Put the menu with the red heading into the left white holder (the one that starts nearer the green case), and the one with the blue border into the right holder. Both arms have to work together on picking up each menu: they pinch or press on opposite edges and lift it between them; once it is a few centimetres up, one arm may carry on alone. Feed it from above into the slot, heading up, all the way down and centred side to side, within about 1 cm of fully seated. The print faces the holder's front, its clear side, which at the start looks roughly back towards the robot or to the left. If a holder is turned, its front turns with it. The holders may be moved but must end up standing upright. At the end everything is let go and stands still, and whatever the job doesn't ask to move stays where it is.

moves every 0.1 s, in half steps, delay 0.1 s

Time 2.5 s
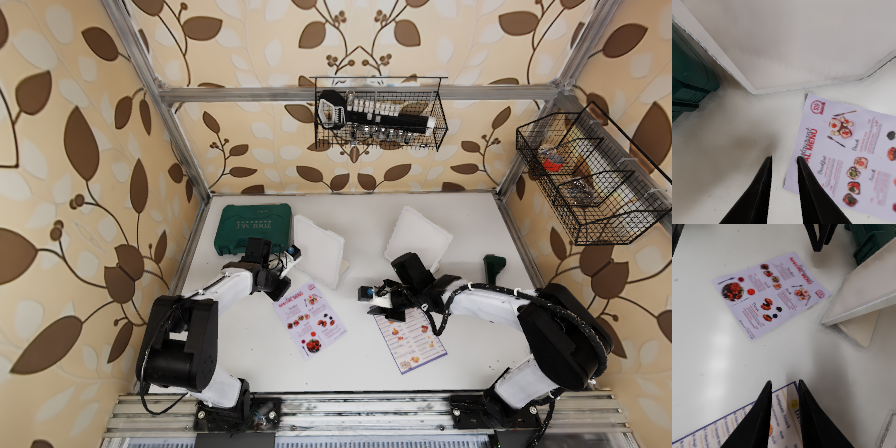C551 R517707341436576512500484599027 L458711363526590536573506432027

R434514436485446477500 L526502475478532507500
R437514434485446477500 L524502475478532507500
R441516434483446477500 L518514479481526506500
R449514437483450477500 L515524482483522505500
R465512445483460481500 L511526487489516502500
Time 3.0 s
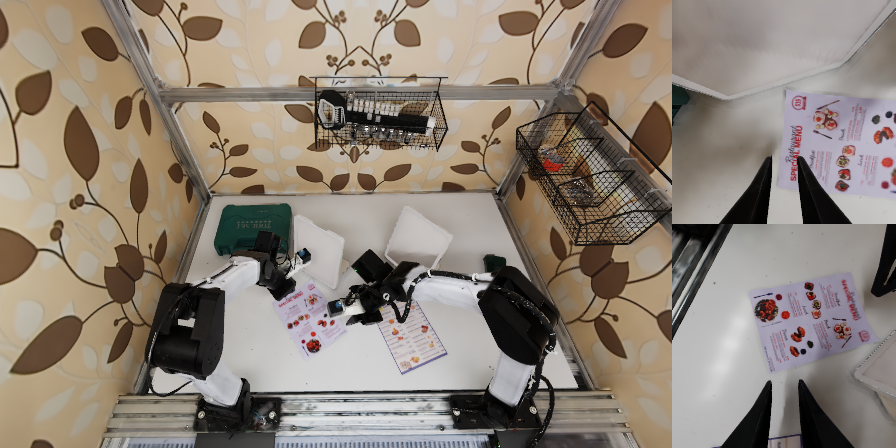C551 R501709334446584490467490594027 L462713360525594523562503421027

R482518449485468484500 L507520492492512499500
R492524452486474486500 L508512496496508499500
R492526457487478489500 L509510499497506497500
R491522461488480491500 L507510498497506497500
R492514469489484494500 L508510496497506497500
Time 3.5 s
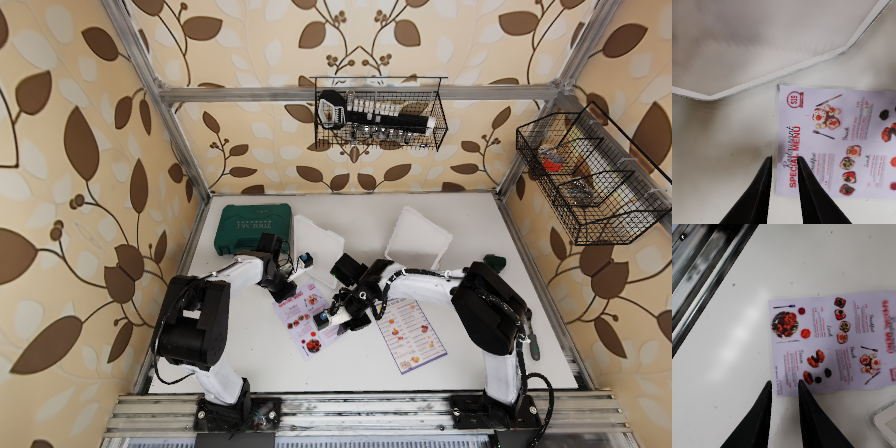C551 R496713328456587479451497587027 L462716360525595519559501419027

R494510475491488497500 L506508496497506497500
R497512478491490497500 L506506494497504497500
R500516477491492497500 L505506491494504498500
R501520475491492497500 L506506489494504498500
R500516477490494498500 L507506488492504497500
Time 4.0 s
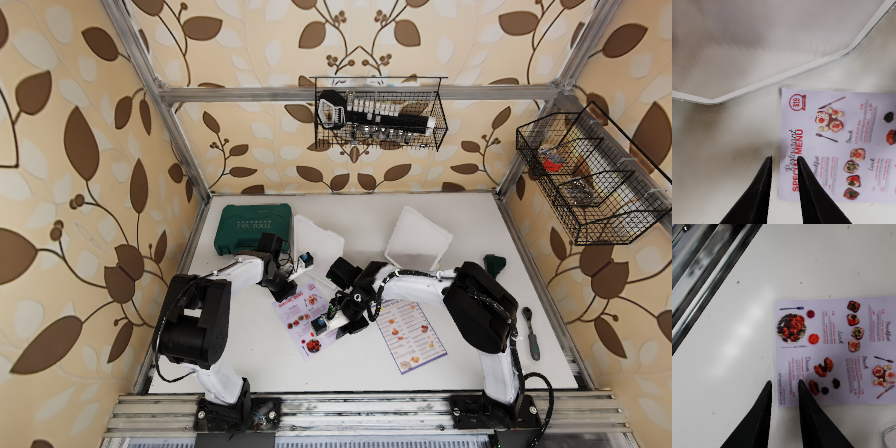C551 R495716327459588476447499585027 L462717361525595520558502419027

R499512478490494498500 L506506489494504498500
R501512479490494498500 L503504491494502498500
R501510479490494498500 L502500494
R501508479490494498500
R501506479492494499500
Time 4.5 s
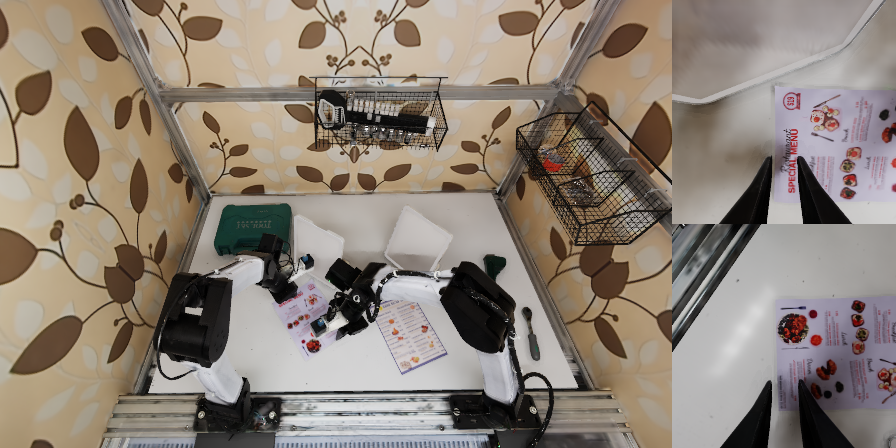C551 R495717326459588475447499585027 L463718359526595517557499418027

R502506482492496499500
R503502486494498498500 L501498504
R503502491 L501498504
R504502495 L501498504
R503502497 L501498504
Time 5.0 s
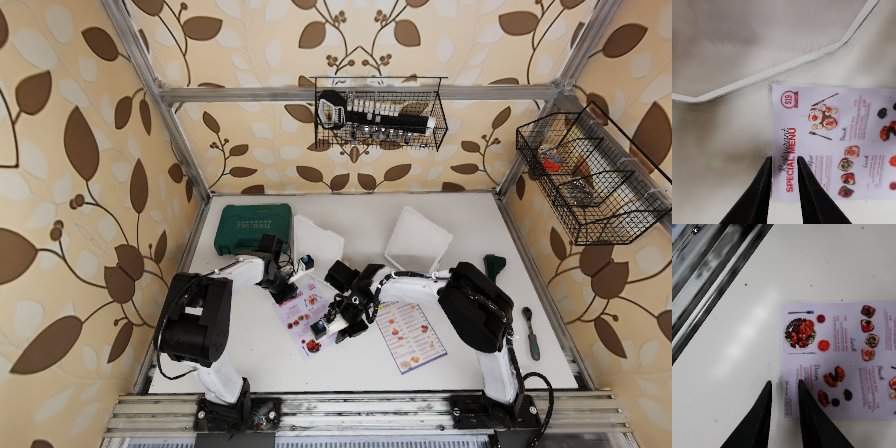C551 R495717324460587472445502584027 L463718359526595516557499418027

L501498504
L501498504
L501496504
L501498504
L501498504
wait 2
R497506501 L501504504
R493510502500498500500 L501510509
R493510502 L501510509
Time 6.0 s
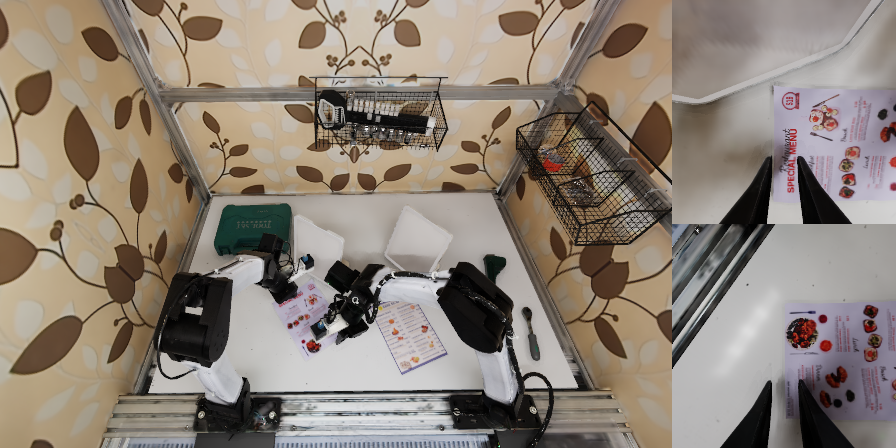C551 R495718324461587471445503584027 L463718359526595517557499418027

R490512505 L500512511
R485508507 L500512511502502501500
R482504508 L500510511
R482504508 L499512508
R483502511504498506500 L500512506
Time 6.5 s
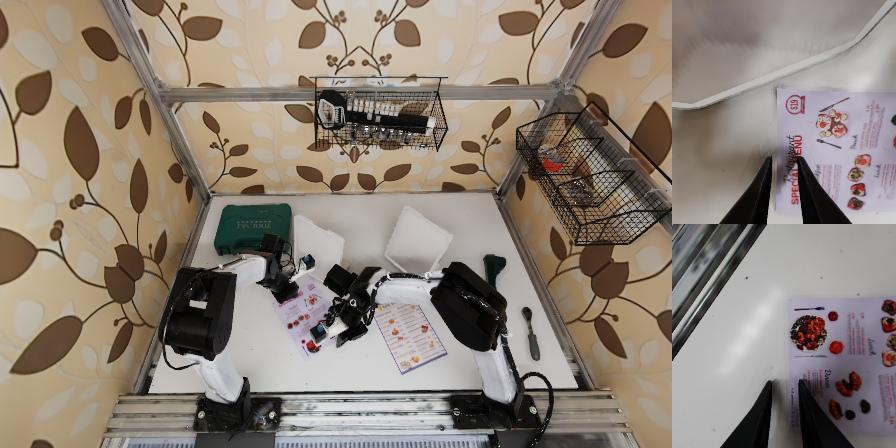C551 R495721323462588470445505583027 L463721361526595516557499418027

R483506511504498506500 L499514504
R486512510 L499516502
R500500500500500500500 L500500500
R500500500 L500500500
hold
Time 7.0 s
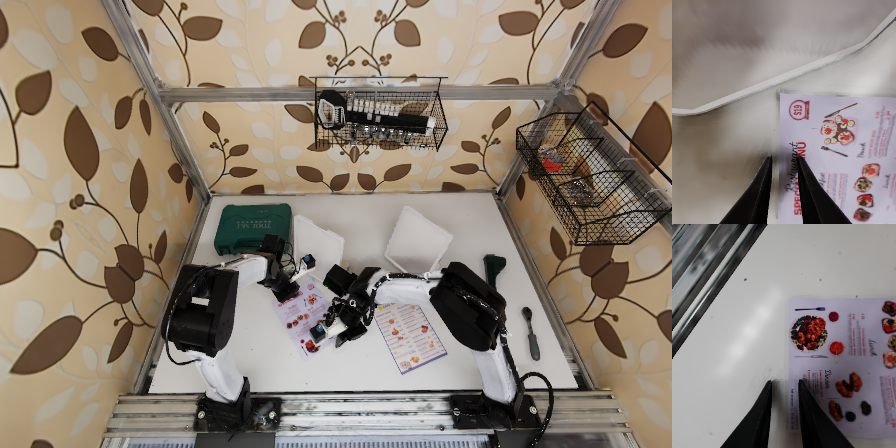C551 R494721323462587470445505583027 L463722362526595517557499418027

hold
hold
L499504496
R500502500500500500474 L498502495498500499473
R500502500500500500474 L499502496498500499473
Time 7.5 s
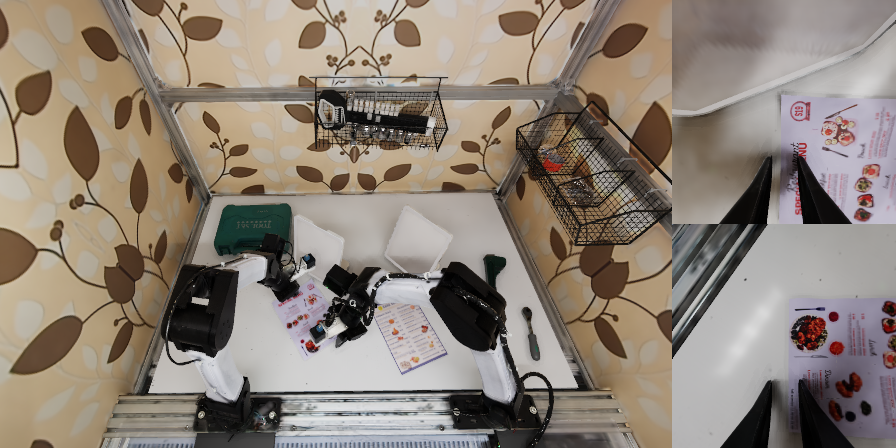C551 R494721324461587471445503583010 L464721362527595517556499417011

R505502498499500497490 L496502499499500502489
R506504496499500497493 L497502501501500503492
R506502496499500497493 L497502503501498503492
R506502496499500497493 L495502502501498503492
R506502496 L495502502
R505502498 L495502502
R505502498
R505502498
R505502498
R505502498
R505502498
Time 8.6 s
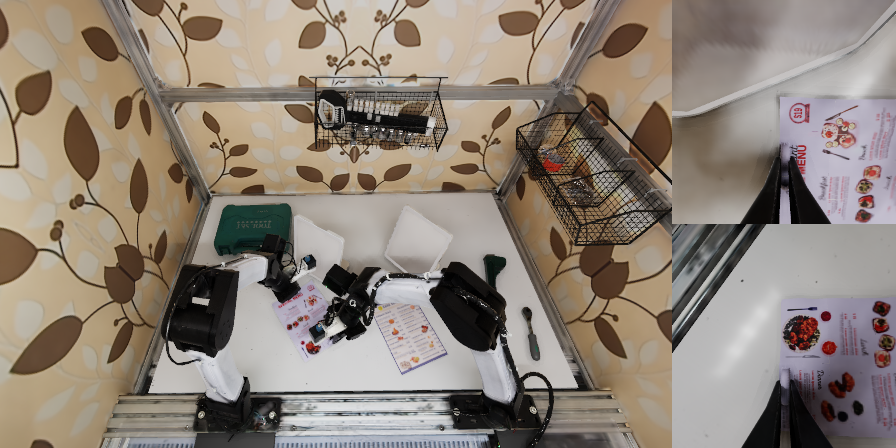C551 R494721324461587471445503583008 L464722361527595516556498417008

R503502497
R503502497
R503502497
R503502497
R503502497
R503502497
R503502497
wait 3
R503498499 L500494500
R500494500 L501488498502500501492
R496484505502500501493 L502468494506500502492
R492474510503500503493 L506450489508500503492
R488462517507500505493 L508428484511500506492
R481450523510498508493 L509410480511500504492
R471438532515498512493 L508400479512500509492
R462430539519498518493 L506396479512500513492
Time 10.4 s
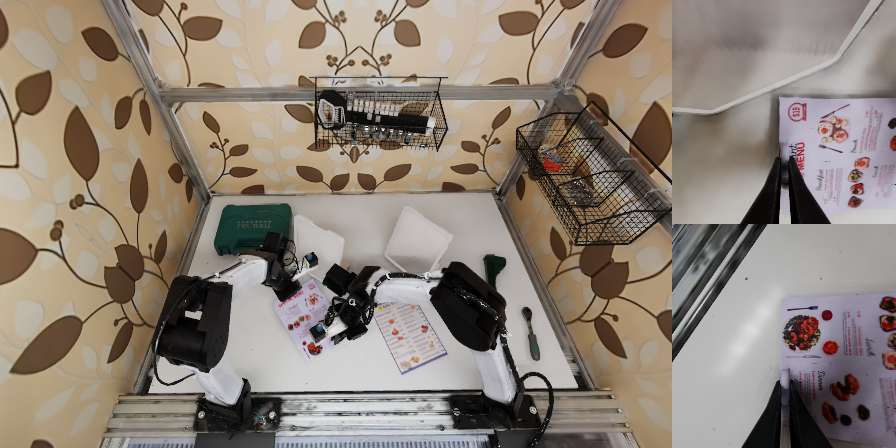C551 R495720323463588470445506583008 L465713360524594522555505417008

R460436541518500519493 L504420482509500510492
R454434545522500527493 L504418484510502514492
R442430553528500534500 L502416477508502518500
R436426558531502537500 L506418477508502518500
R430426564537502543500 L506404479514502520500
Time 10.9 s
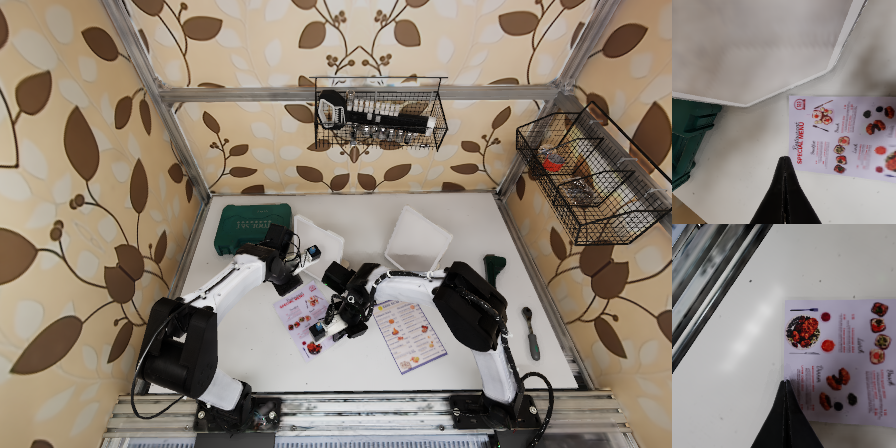C551 R495718323464588470444505583000 L465699360514594532554520418000

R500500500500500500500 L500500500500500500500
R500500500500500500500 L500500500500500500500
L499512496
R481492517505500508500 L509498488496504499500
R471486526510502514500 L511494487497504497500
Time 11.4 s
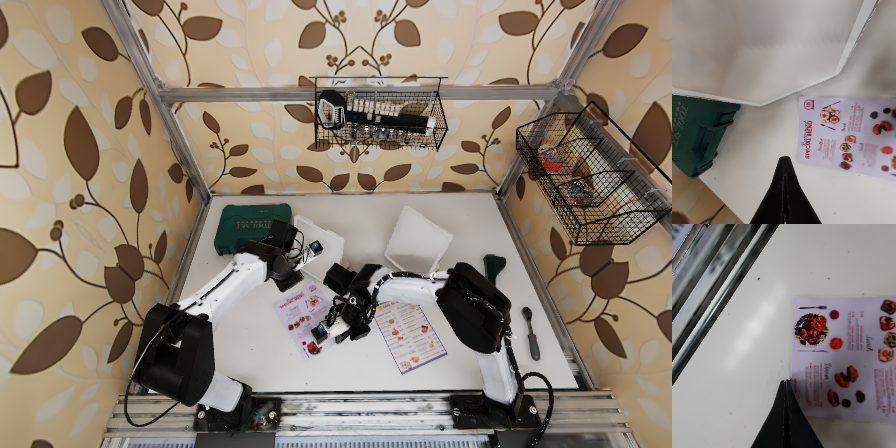C551 R497718321467589469444508582000 L464695362508592538554528420000

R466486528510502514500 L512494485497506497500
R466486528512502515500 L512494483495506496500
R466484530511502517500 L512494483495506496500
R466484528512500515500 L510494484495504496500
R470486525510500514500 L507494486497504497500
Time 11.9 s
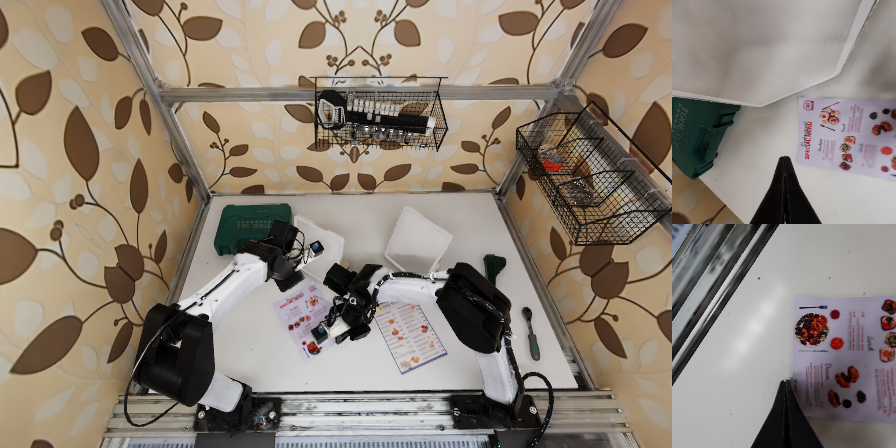C551 R497718322466589469444507582000 L465695362508592537553528420000

R477488522507500511500 L505494491
R486492516504502506500 L504492495
R495498507 L503494497
R499500502
hold
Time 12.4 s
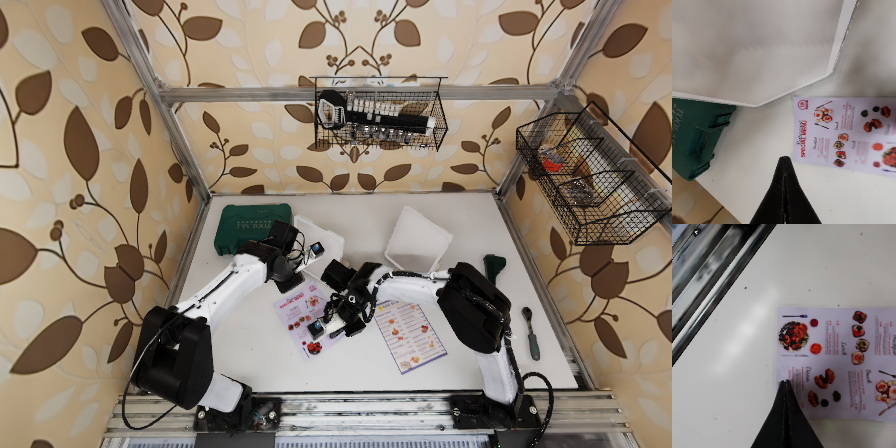C551 R493716324461588473444501583000 L466695360510593536552526419000

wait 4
R500500500500500500526 L500510500495500496526
R497500501499500502526 L499522497492500493526
R491500501501502504518 L498552493480500484519
R486500503502502507500 L497578490471500479500
R486500503502502507500 L495582490473500482500
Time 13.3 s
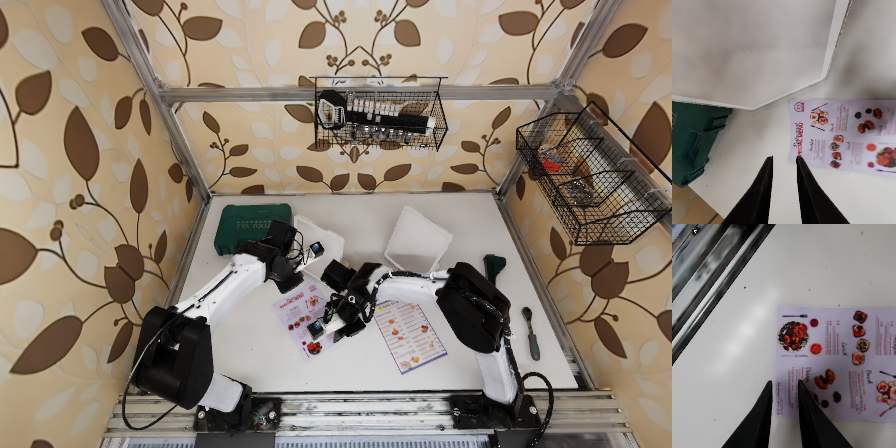C551 R493716325461588473444500583026 L466697360516594532554518418025

R488502504502502507500 L500582487475502482500
R489502500500502506500 L505568491482504485500
R491504501500502506500 L506562496484504486500
R492504499 L502560494485504488500
R494506498 L500554494487502489500
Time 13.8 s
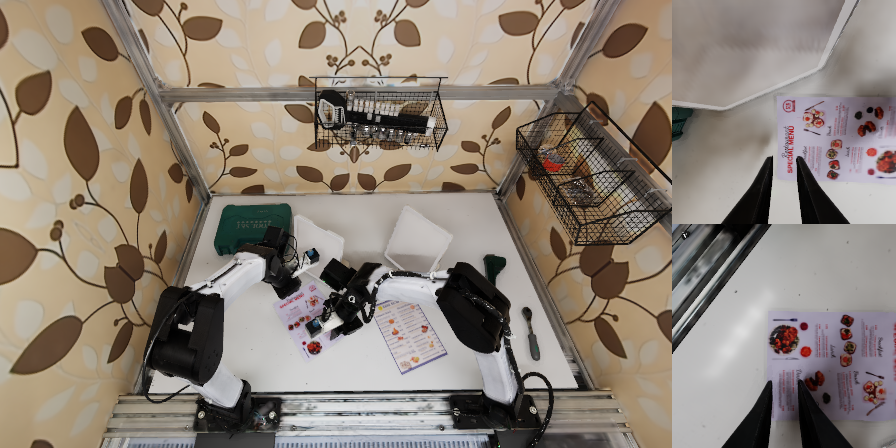C551 R490715326457587476445496583026 L466709359524595520555504416025

R498506495 L500542494490502492500
R498506495497502503500 L499538496491502495500
R497504497 L498538495492502497500
R497504497 L496542494492500497500
R498504495 L495544492492500499500
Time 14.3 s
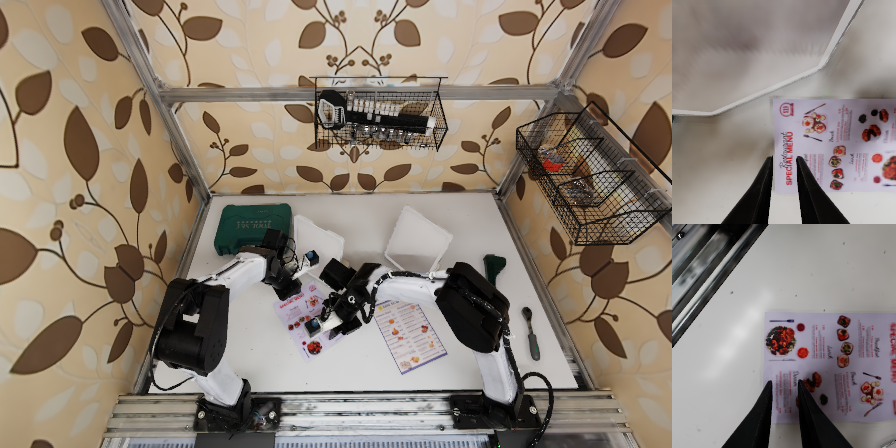C551 R490716327456587476445495584026 L466712359528594519554501416025

R498504493497502503500 L495544492492500499500
R498504493 L495536492492500497500
R501504492 L495532492492500497500
R501504492 L495526492492500499500
R503504491 L495526492492500499500
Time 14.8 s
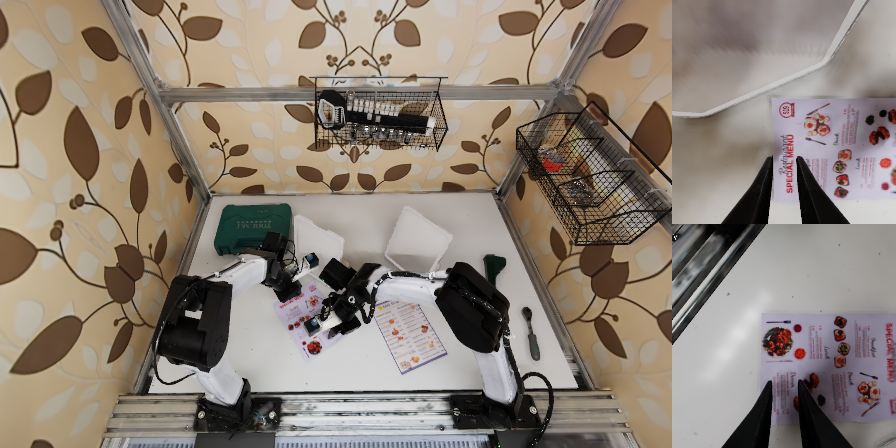C551 R489716327456587477446495584026 L466715359528594518554500416025

R503504491 L495526490492500499500
R503502492 L495524490492500499500
R499498496 L495520492494500500500
R496496499 L496514492
R498496499 L499506497
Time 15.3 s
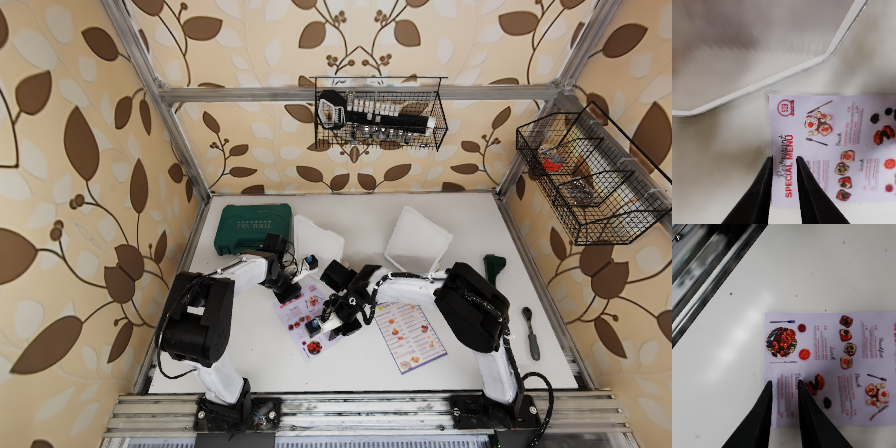C551 R490717326455586475446496584026 L466718358528595515554497416025

hold
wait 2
R506502494499498497500 L497502503
R512504491498498495500 L494504504501498503500
R516506487496498494500 L491504507
R518506485496496492500 L492504510
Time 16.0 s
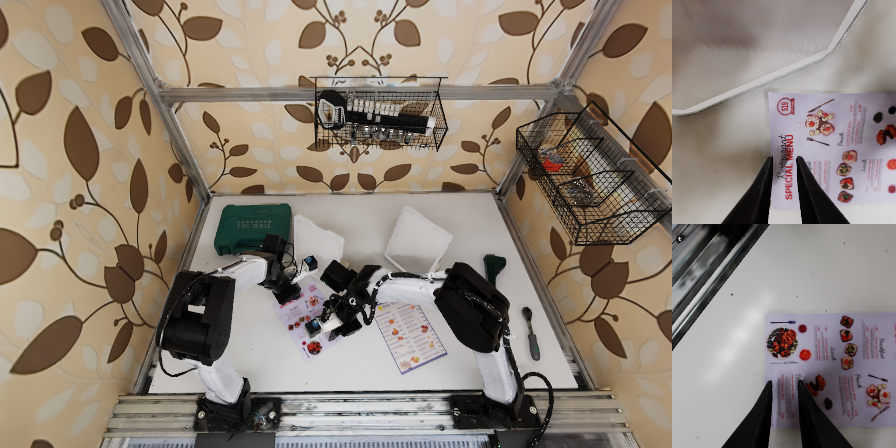C551 R490717326456586475446497584026 L465718358529595515554497416025

R519506483495496492500 L490504509502496505500
R519506483496496492500 L490504509502496505500
R518504485496496492500 L490502511502498505500
R515504488498496495500 L490502509
R510500491 L491502507
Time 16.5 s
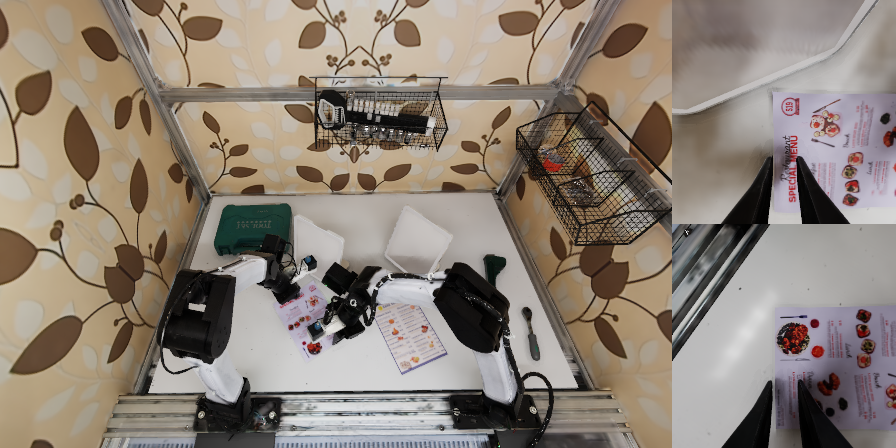C551 R493718324459587472446501584026 L465719359528595515555497416025

R506498494 L493498508
R504498495 L495496509
R504496495 L495496507
R504496495 L497496508
R504496495 L500494506
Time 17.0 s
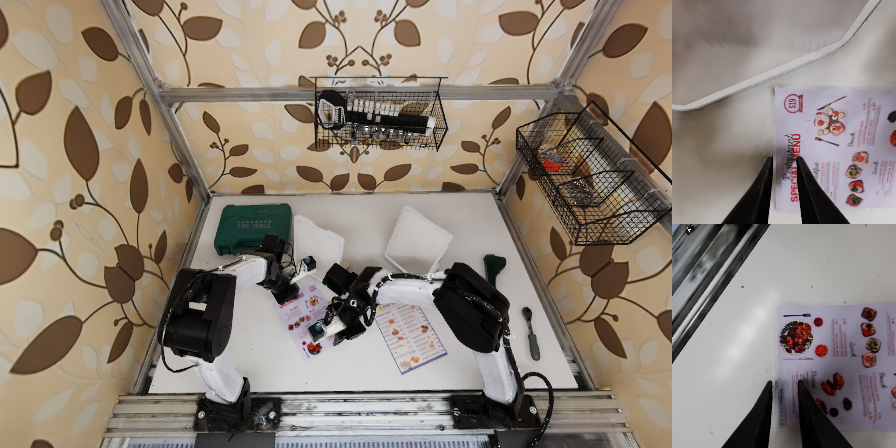C551 R493719323460587472446502584026 L464720359527595515555498417025

R501496496 L500494506
R501496498 L502494505
R498496499 L503496503
R497494501
R497496501
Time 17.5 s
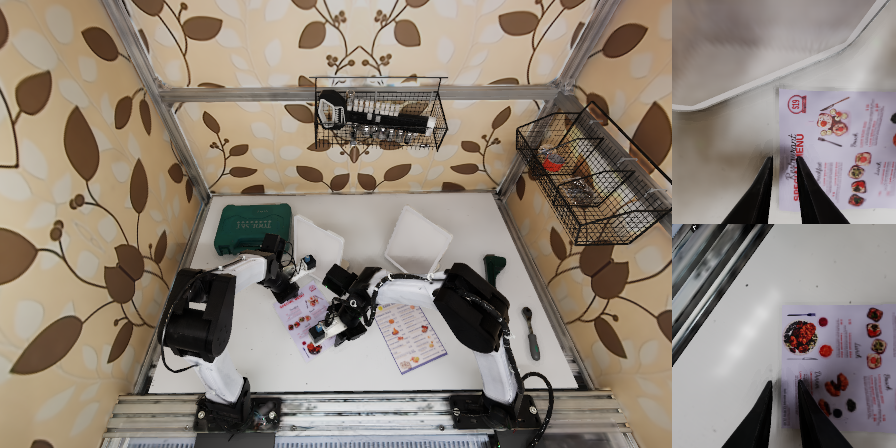C551 R494719323461587471445503583026 L463719360526595516555499417025

R497496501
R497496503
R497496503
R497496503
R497496503
R497496503
R497496501
R497496501
R497496501
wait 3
R499502502 L500502500
R499504502 L500504500
R499506502 L502506501
R499508502 L503508499
R500512500 L502512501
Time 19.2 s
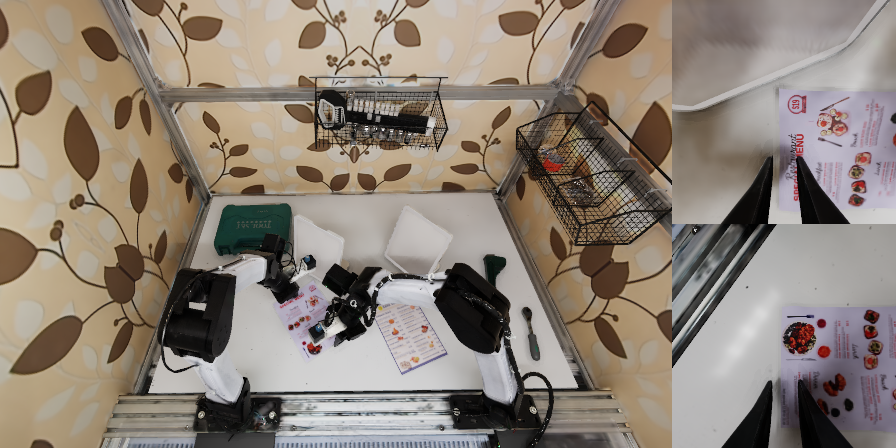C551 R493718323460587472445502583026 L463719360526595516555499417025

R502518501 L500518500
R503522499 L501524498
R505528498 L499528496
R508534496 L498530493
R510540495496500494500 L498532489
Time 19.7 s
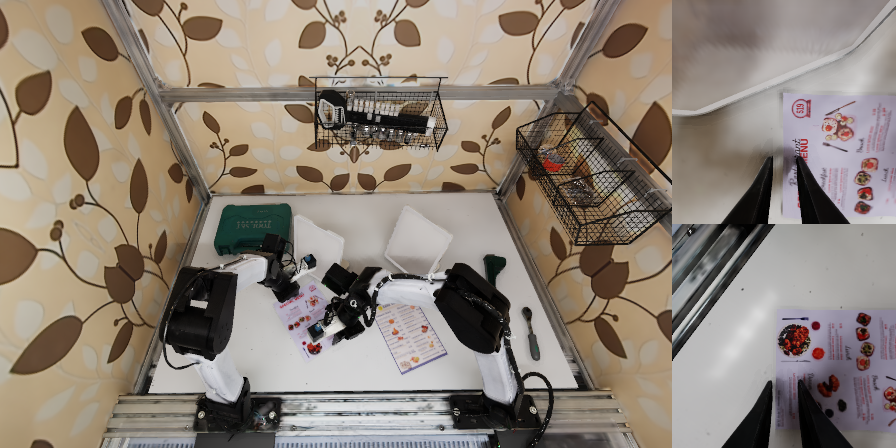C551 R492718324458587473445499583026 L464720362526595518555500417025

R511542493496500494500 L498532487
R511544493495500492500 L497532484
R514546492495500492500 L497528486
R514544490495500492500 L497528484
R514542490495500492475 L497526484496500501475
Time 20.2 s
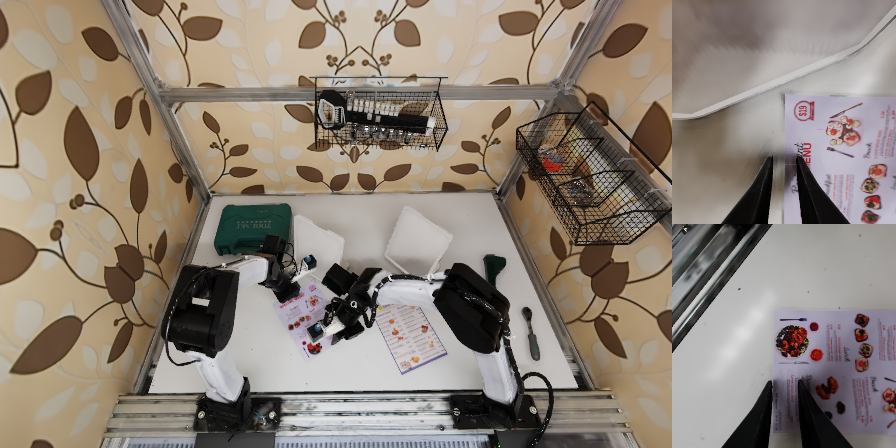C551 R492719324457586474445498583026 L464722362527595519555501417025

R516542491493500491475 L497526484496500501475
R500500500500500500491 L500500500500500500489
L500500500500500500492
L500500500500500500492
L500500500500500500492
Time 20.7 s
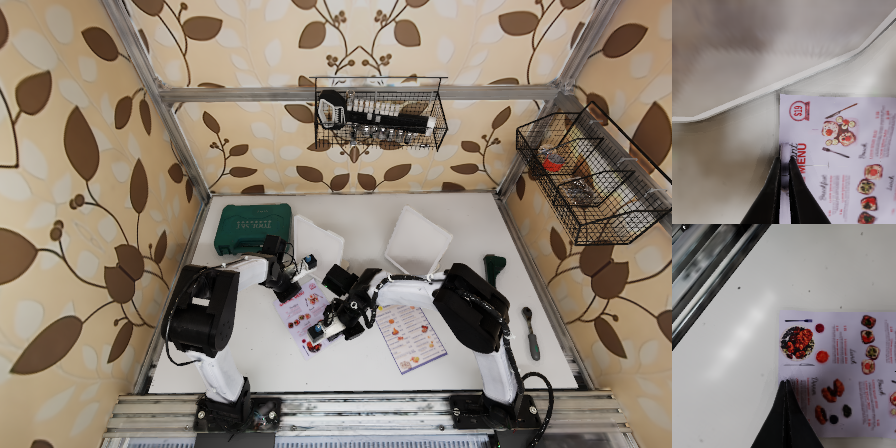C551 R492719324457586474445498583000 L464722363528594520555501417008

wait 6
R504500501499500497526
R508500503498500495526
R509500503494500494518
R511500504495500492500
R509506505496500494500
R508516501496500494500
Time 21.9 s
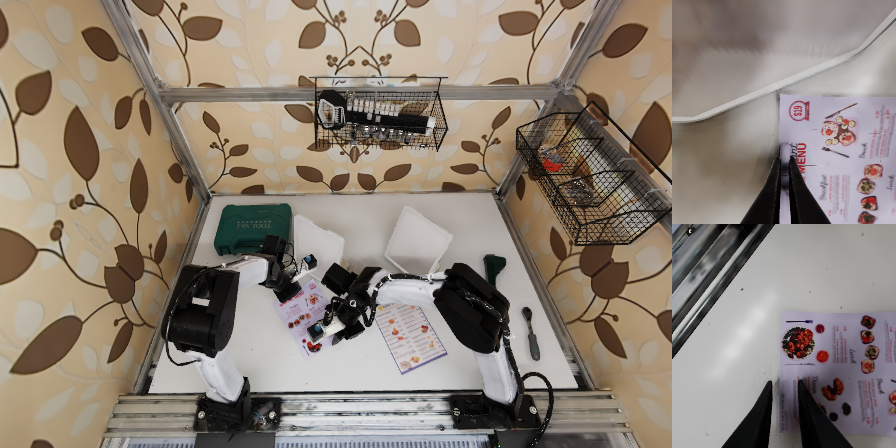C551 R492718324459587473444500583026 L464722363528594520555501417008

R508522501496500494500
R508526501496500494500
R508528503496500494500
R508530503
R506526502
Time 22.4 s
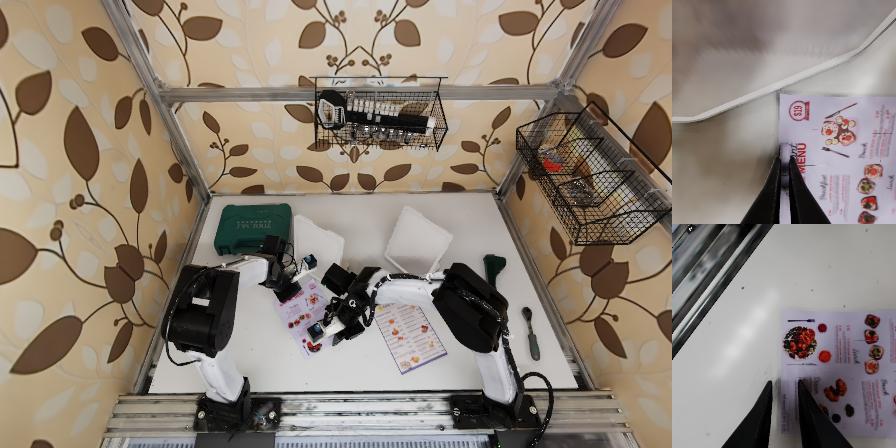C551 R493719323460587472444501583026 L464722363528594520555501417008

R506524502
R505520504499500497475
R505520504499500497475
R508520503497500497490
R508520503497500497494
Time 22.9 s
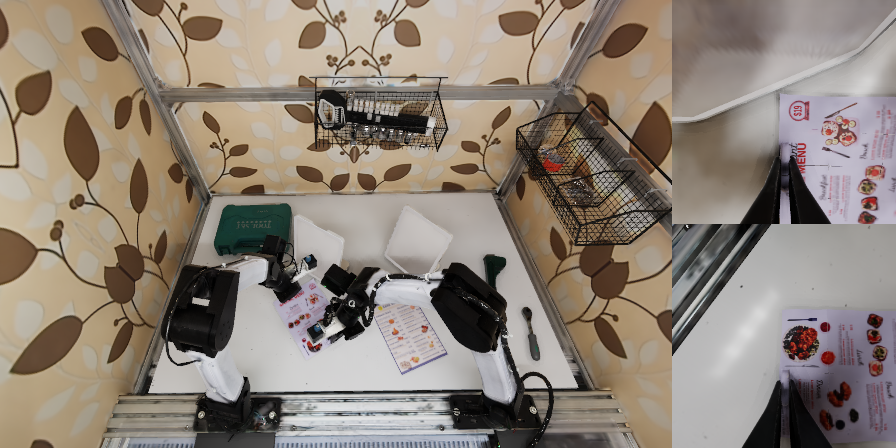C551 R492720323460587472444501583008 L464722363528594520555501417008

R508518503497500497494
R506512500499500497494
R506508500
R506508500
R506508500
R506508500
R506508500
R506508500
R506508500
R504508499
R504506499
R503500503503502499493 L501490498
R502492505506502502493 L502480494
R498476512514502507493 L502456488499500502492
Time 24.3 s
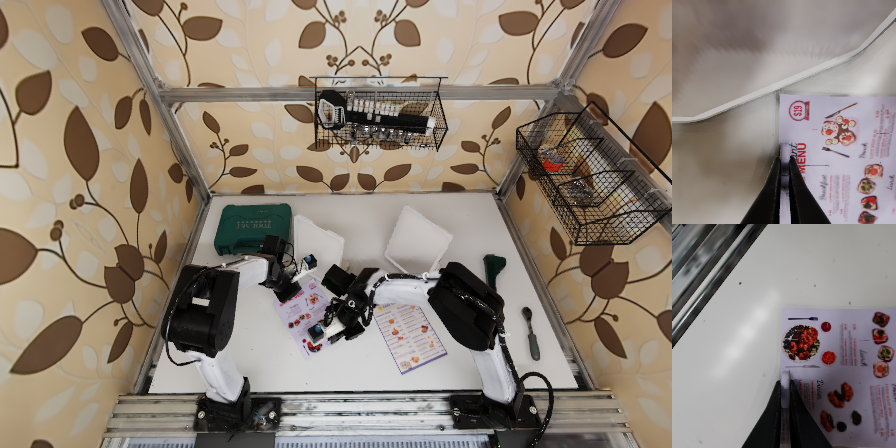C551 R492721324459586471444502583008 L464722363528594520555501417008

R494458517523502513493 L506432483
R489442524531502515493 L509410480501500503492
R483426530536502519493 L511404474501500504492
R477422528531500520493 L505424474
R471420526528500523493 L499446474496498505492
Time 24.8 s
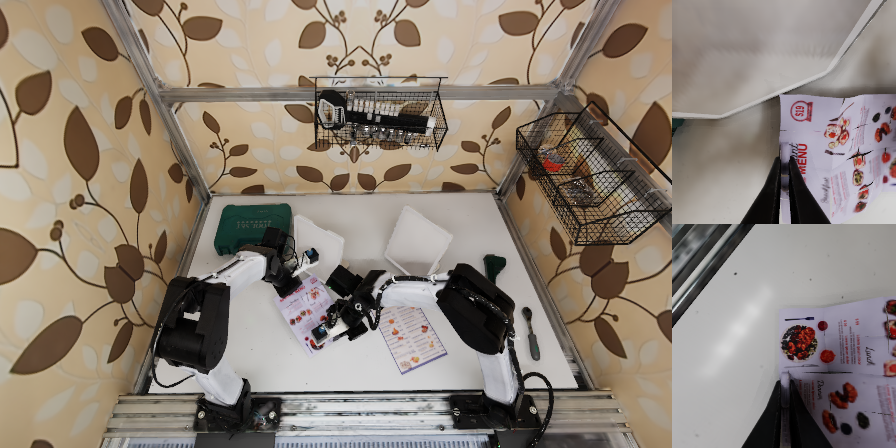C551 R494719326456588481445491583008 L467708361527594521554503416008

R472428518520500520493 L496470477494498504492
R475440510515498516493 L495482483
R476444506512498515493 L498484493
R477446504510498514493 L499482497
R478446503510498514493 L500482500
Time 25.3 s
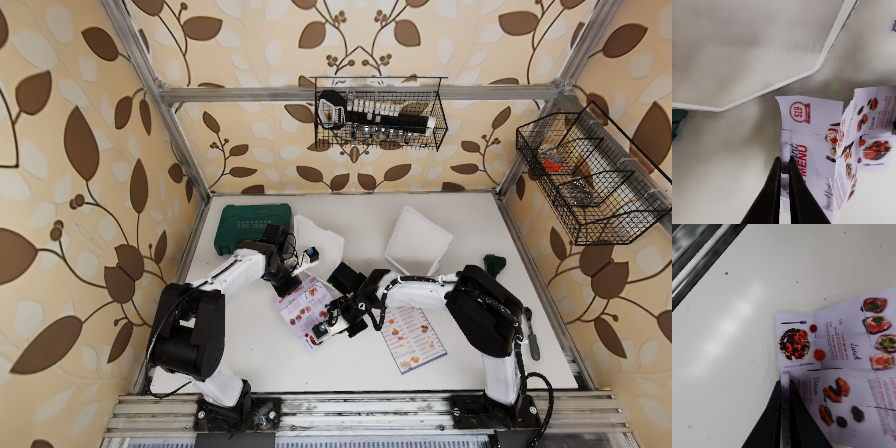C551 R493717328454588485445485582008 L466707359525595518555502416008

R478446503510498514493 L500482500
R480450503508498514493 L500484500
R483464505505500510493 L502488501
R490484505502500505493 L502494501
R493494502
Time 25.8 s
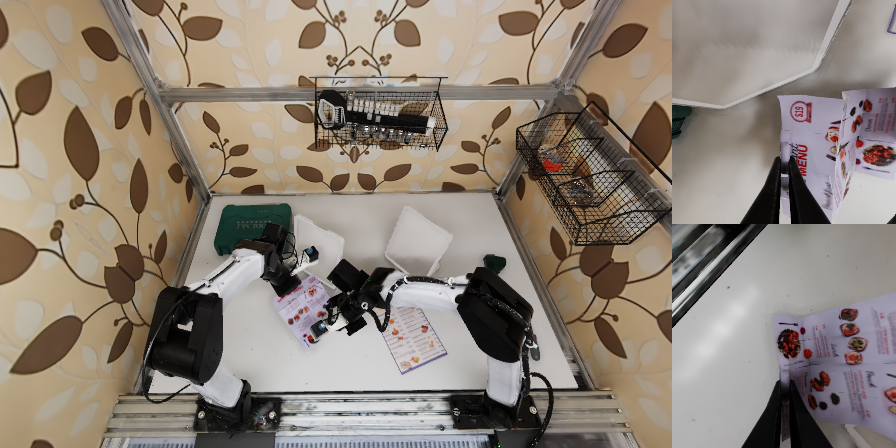C551 R491711328450586488446479581008 L466705358525595519555502416008

R493496502
R493496502
R496498501
hold
R501504498
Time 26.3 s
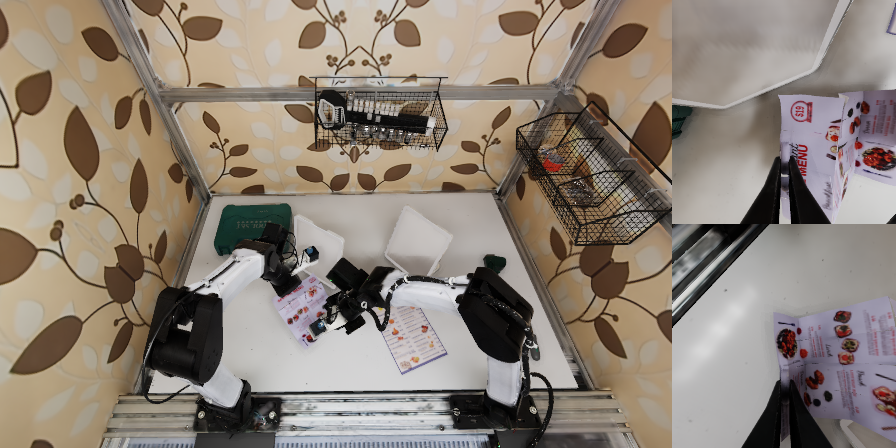C551 R490710329449585489446478581008 L466705358525595519555502416008

R501504498
R501504498
R501504498
R501504498
R501504498
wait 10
R497502501501500503493 L500492500501500503492
R494500504502500505493 L500482500505500504492
R485496512509502512493 L500456500509500512492
R479492516513502517493 L499430497513500517492
R475490521518502521493 L496410499515500523492
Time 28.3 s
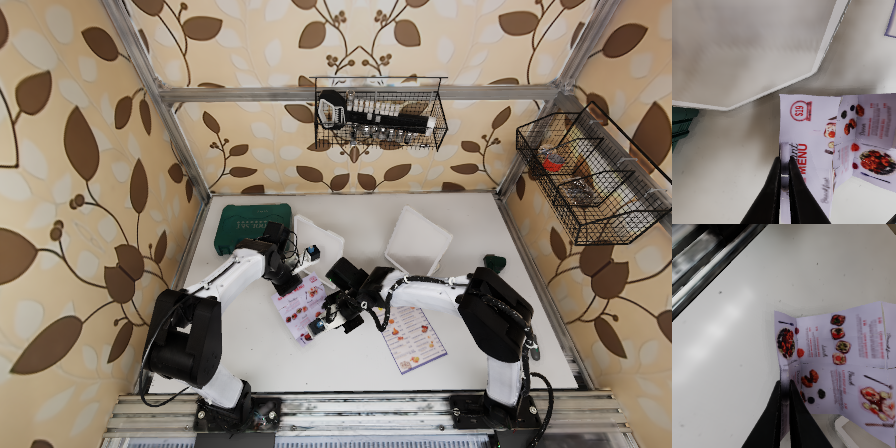C551 R488709330445583492447473580008 L467700359522595523554508416008

R471482526521502525493 L491408495516500527492
R469476527523504525493 L484426490509498527492
R466470530524504528493 L482432485509498529492
R464466534528504529493 L480430484508496531492
R469464533526504529493 L481434487509496529492
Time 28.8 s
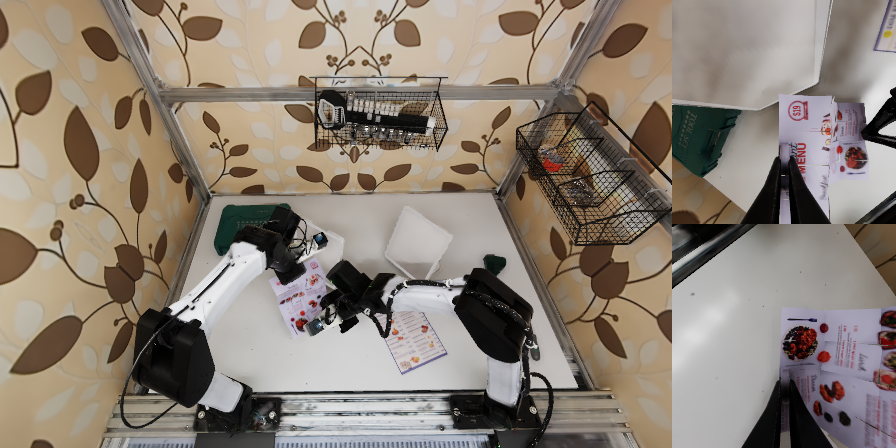C551 R483709333435576499452460578008 L469682360510594534549525416008

R467462537528506529493 L481424489512496530492
R465462538529506532493 L478422490514496531492
R468464535526506529493 L478434490513496528492
R466460534526506529493 L477430492516498531492
R464458536526506529493 L477426492519498537492
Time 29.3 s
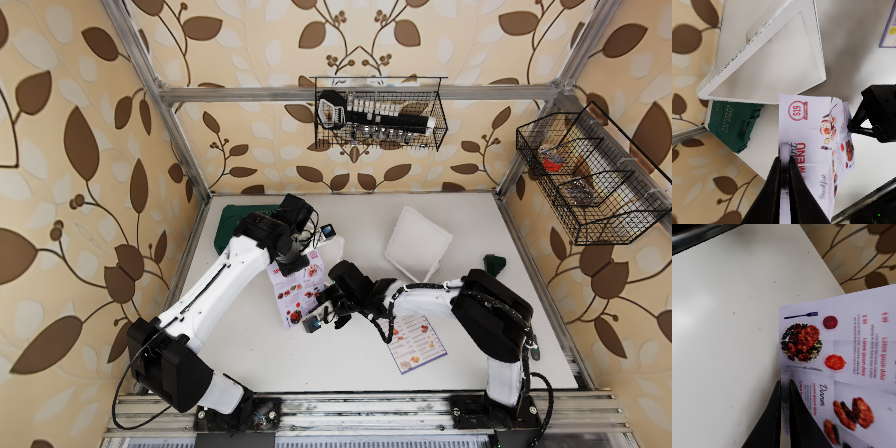C551 R478705338424564509460443572008 L469667359498590543543540419008

R473470528520506522493 L479444494514498531492
R474468525516506521524 L479444499518502532492
R475466521510506519524 L478450501521504535492
R476456519506506517518 L485438505526514533492
R478446520505508517500 L497430509528524527492
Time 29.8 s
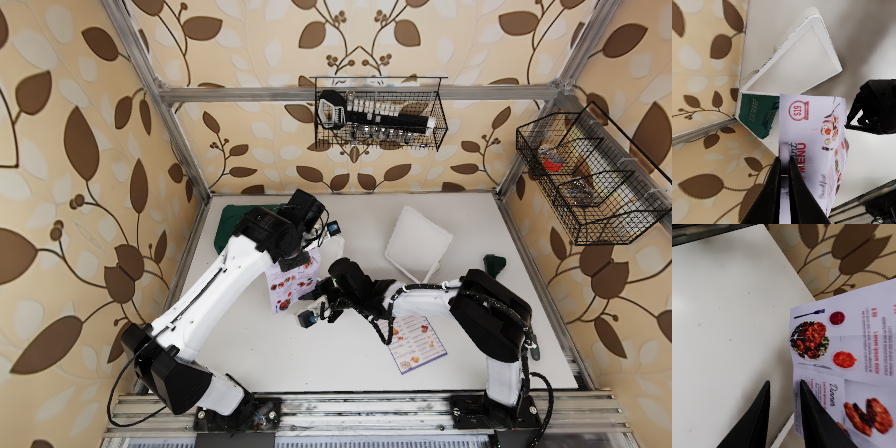C551 R473699341417554514469434568030 L470654358487582555531556423008

R496434516505508517500 L497430514529532519492
R517426511505506517500 L505428517532540512492
R546426508501510515540 L514428520533546508492
R568430506497514514540 L520434522531550507492
R576452515488522515525 L528444523530552507492
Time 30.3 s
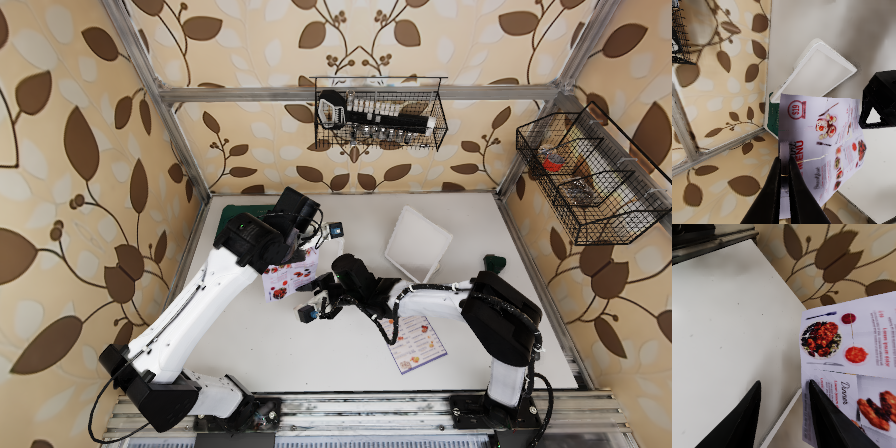C551 R475689341414548516475432569069 L471640359499570571510571430008

R570468525481526517505 L529452525527552508492
R559474530476530519500 L533454525528554506492
R552468534477532523500 L536450524528554504492
R546448536477534528500 L539448523528556504492
R541434538476536530500 L540444519529558502492
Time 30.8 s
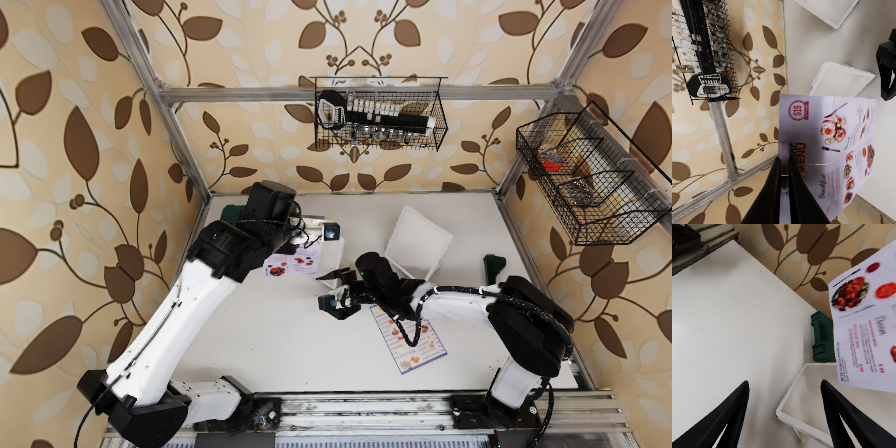C551 R486689344415547522489442581074 L474632362517560578492580441008

R540422542478536530500 L542444520531558503492
R540420542478536530500 L543438516532558501492
R544424544476536530500 L544430514534560500492
R546428542475538529500 L545424512535560498492
R549430541475538529500 L544422514535560498492
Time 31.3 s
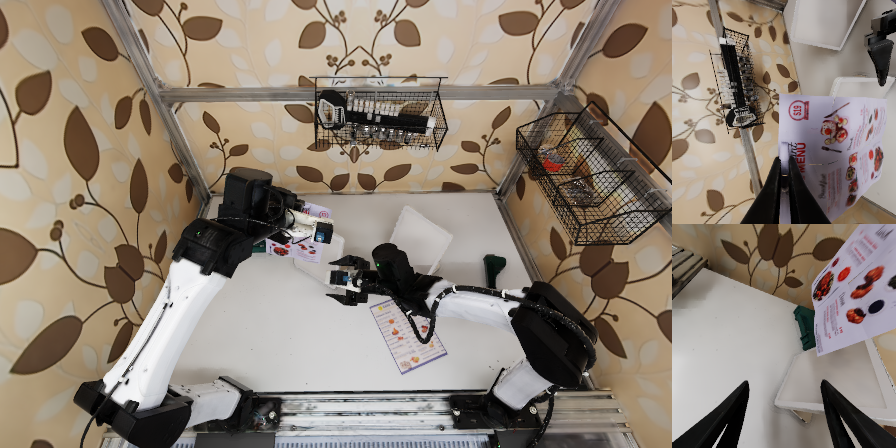C551 R492679350413539531513457589074 L479623364542549577476587457008

R550432537475538529500 L548432515532560499492
R553436536475536529500 L547444517530558500492
R555440535473536528500 L544452518528554500492
R556442533473536528500 L541466521524544498492
R557442529472536530500 L539478527523536496492
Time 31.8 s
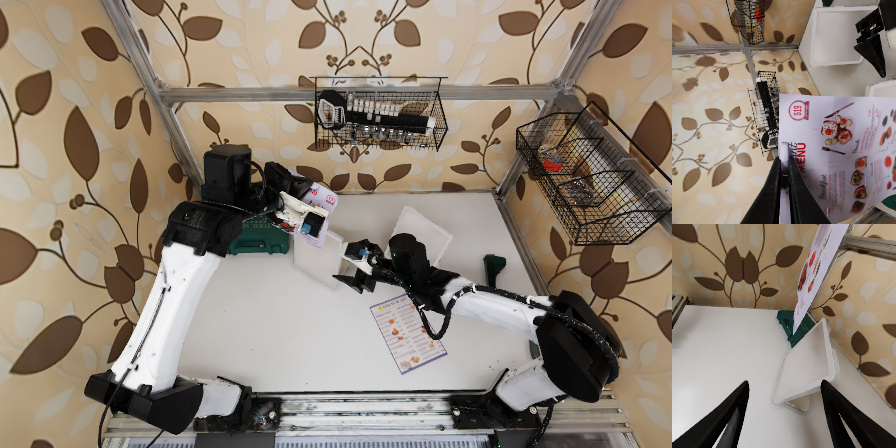C551 R500667356415530543537479590074 L485610368566535566468593483008

R552448532475534529500 L536494535517526494492
R547454534475532527500 L533502544515516493492
R531470539481526523500 L527512548512510491492
R517478540488522517500 L525520549509506493492
R509478539495518515500 L521522546506506494492
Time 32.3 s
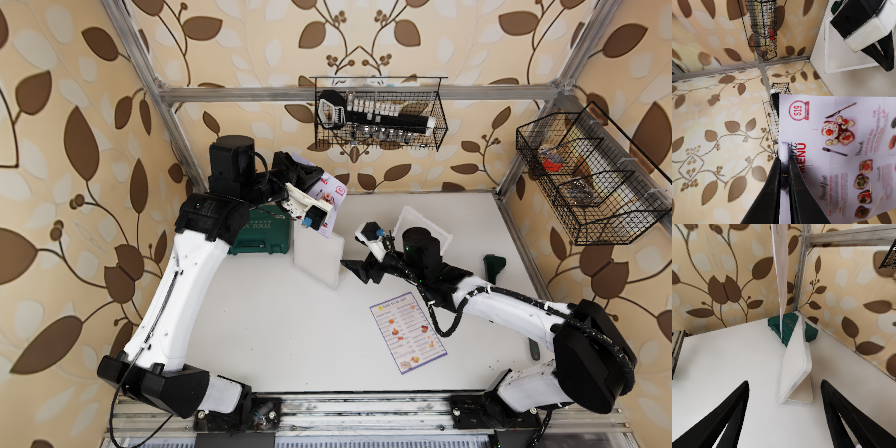C551 R505663360417527549551498586074 L490609372574527562470595494008

R506478536500514511500 L517516536504504495492
R505476534505512508500 L514516531502502494492
R503470533508510507500 L513518528
R500468534510510508500 L512522530499502496492
R500470534510510508500 L514524533
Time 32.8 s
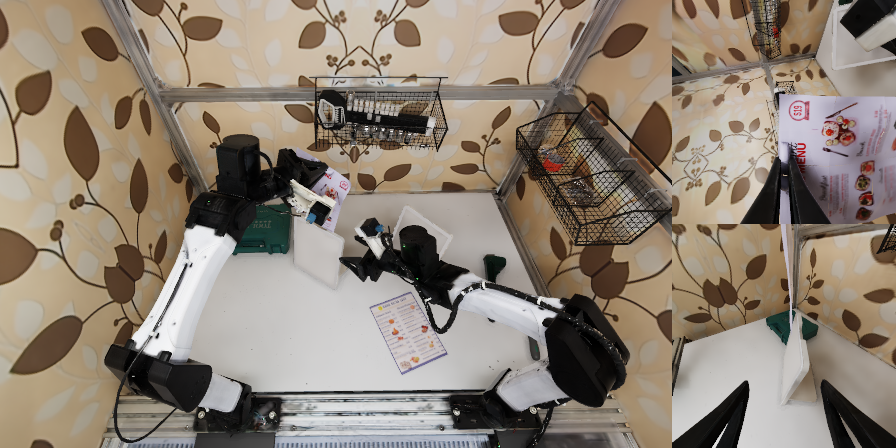C551 R504664362418528550553504585074 L492609376575523562472596498008

R504474529510510508500 L514528531498502495492
R507472526511510506500 L513528528
R508468524511510506500 L511526523
R509468522511510506500 L510520521
R509468522511510506500 L508522518
